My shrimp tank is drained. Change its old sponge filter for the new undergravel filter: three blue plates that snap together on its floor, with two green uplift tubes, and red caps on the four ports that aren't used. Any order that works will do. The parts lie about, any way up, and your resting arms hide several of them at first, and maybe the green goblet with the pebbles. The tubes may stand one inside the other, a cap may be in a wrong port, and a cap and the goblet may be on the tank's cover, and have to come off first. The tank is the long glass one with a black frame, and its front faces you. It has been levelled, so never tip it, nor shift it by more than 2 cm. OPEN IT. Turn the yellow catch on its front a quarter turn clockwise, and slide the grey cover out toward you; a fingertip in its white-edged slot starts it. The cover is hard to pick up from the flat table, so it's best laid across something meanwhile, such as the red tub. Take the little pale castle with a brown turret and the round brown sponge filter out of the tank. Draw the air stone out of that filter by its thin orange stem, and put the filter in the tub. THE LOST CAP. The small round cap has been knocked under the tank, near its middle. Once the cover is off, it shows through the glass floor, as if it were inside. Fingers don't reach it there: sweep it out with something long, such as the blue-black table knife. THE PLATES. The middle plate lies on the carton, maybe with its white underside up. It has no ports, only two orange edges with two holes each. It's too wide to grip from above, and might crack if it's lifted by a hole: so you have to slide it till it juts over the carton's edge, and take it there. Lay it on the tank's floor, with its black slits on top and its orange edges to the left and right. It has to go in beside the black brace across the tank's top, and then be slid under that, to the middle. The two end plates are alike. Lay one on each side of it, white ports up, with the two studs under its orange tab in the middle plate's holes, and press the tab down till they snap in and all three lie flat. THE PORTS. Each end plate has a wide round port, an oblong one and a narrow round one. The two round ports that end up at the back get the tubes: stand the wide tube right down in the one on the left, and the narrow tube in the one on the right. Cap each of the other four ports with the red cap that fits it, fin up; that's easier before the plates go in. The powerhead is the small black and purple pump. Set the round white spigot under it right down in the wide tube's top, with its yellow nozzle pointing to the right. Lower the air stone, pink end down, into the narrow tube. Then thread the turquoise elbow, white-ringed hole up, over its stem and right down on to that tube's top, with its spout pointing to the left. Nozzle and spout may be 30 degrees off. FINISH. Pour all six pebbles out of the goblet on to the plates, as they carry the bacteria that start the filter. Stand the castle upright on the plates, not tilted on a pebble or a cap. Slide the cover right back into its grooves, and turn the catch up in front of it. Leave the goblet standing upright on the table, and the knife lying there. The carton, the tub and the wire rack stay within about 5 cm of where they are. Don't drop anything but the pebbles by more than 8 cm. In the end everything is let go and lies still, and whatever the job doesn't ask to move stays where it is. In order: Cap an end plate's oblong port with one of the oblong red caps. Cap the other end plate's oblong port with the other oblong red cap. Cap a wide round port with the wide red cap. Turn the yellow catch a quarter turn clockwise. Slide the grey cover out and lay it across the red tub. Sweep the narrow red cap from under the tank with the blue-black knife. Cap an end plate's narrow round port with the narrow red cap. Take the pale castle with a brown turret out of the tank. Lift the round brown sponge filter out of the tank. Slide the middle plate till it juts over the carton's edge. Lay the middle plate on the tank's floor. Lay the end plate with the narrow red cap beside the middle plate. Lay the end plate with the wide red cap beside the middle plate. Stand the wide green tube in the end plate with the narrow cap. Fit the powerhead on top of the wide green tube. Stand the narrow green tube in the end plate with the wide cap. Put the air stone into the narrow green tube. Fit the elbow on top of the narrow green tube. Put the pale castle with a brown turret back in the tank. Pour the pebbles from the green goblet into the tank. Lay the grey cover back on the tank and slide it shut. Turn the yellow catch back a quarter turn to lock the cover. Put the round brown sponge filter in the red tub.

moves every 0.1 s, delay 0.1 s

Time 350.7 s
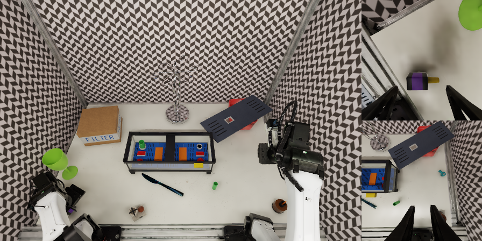C550 R577657345499581558600500501031 L382712307477597510542501591088

L493508507
L495507505
L497508503
L498508501
L498508501500499500500
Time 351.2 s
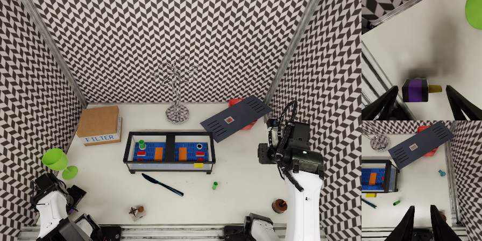C550 R577657345499581558600500501031 L381716308477597510542501591088

L498505502
L498503502
L499501501
hold
hold
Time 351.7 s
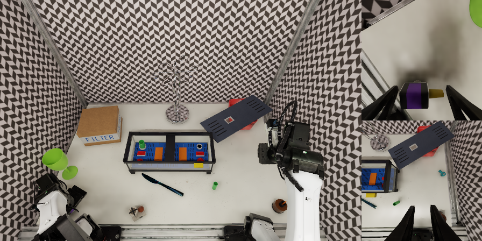C550 R577657345499581558600500501031 L381718308477597510542501591088

hold
L500500500500499500494
L500500500500499500494
L500500500500499500488
L500500500500500500488
L500500500499500500488
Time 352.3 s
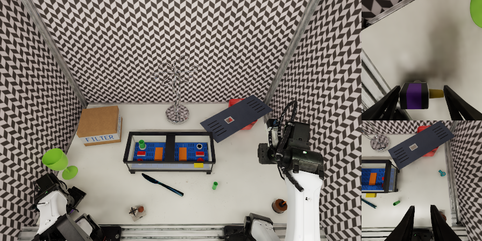C550 R577657345499581558600500501031 L381718308477597510541501591076

L500500500499500500488
L499500500499500500488
L499500500500500500488
L499499500500500501494
L499499500500500501494
